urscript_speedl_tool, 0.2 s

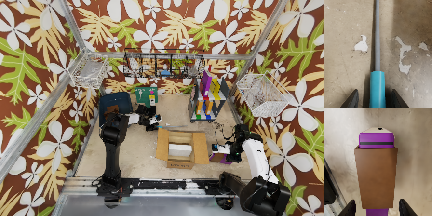R 391 782 274, -2 100 1, 20 -1 98, 52. L -28 867 524, 75 66 7, 9 0 -100, 40. Camera 880, 1 77 63, 100 -1 0

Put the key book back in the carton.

speedl(in_tool([0.000, 0.000, 0.000, 0.00, 0.00, 0.00]), a=5) # right
rq_move(220) # right
speedl(in_tool([0.000, 0.000, 0.000, 0.00, 0.00, 0.00]), a=5) # left
rq_move(148) # left
